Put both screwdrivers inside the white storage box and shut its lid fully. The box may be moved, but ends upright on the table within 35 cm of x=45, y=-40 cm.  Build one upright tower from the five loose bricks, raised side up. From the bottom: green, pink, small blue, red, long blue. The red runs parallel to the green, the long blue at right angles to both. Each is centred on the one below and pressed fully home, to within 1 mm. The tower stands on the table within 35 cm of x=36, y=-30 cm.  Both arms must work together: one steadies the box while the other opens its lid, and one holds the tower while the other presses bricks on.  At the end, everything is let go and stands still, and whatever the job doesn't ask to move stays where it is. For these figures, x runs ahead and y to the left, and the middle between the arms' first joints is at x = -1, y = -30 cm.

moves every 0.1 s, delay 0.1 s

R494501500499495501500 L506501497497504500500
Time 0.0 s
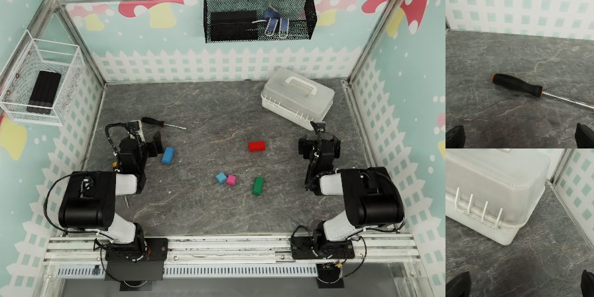C560 R589711388528534590595477479093 L426709393498534594600494505092

R489502501497490502500 L512502494494508500500
R481503501495483503500 L521502491491514501500
R475501502494477504500 L528499489489519502500
R470499502493474504500 L532498488488522503500
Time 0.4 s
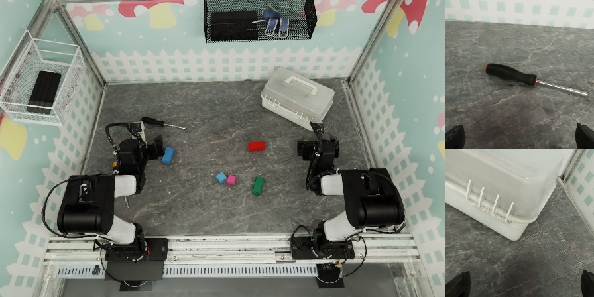C560 R586713388518539590597479490093 L430712390506542590600493497092

R466499504493471504500 L535499488486523504500
R464497505493470503500 L536502486485524505500
R464498504493470503500 L536505484484524505500
R464498502492469502500 L535506482485524506500
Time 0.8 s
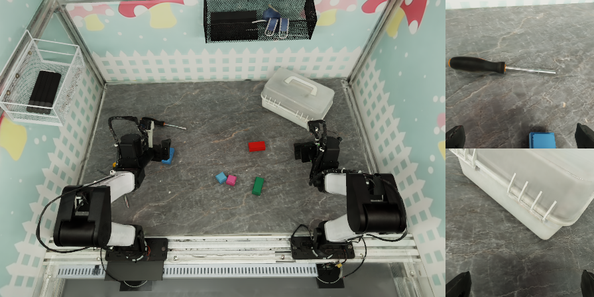C560 R578715389493548588597483517093 L440712387523555581597495476092

R464498501492469502500 L534504481485524507500
R464499501492469501500 L533502481486525508500
R464502499491469501500 L533500481487525508500
R465506497489469500500 L532502480487524508500
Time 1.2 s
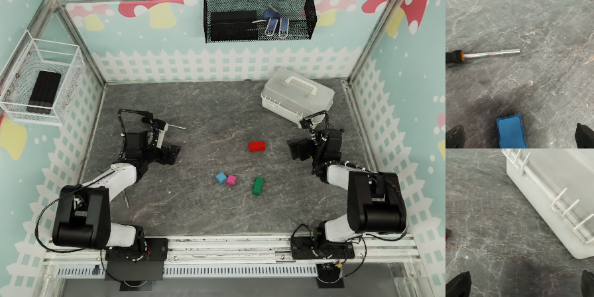C560 R568714390470553579589486543093 L450713383535567566590496456092

R466507495489470499500 L532506479486524509500
R466507494489470498500 L531509478486524510500
R466507492489470498500 L530508479486524511500
R465507491489469498500 L529507479487524511500
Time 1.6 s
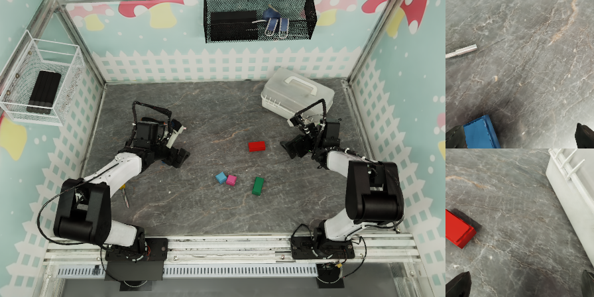C560 R561715392453562563574489566093 L460714378541578548577498437092

R464507489489469497500 L528506479488523512500
R465507488490469497500 L527506478489523512500
R465507487490469496500 L525506478489523513500
R467507486490470496500 L523506480490522514500
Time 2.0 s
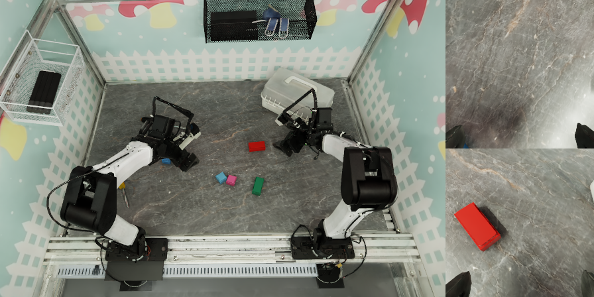C560 R552716393442569543553491585093 L470716373542586529561498420092

R467507486490470495500 L522505480491522515500
R468506485490470495500 L522505479492522516500
R469506484490471495500 L521505479492522517500
R471506483490471494500 L520506480493522517500
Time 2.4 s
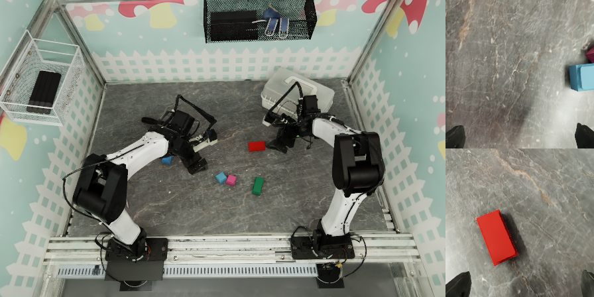C560 R542718394439576523527493596093 L480717369534593514541499409092

R472507482490471494500 L518506480493521517500
R475513482491473493500 L517506480494521518500
R478520482492475492500 L517505480495521518500
R487528482492482494500 L517505481496522519500
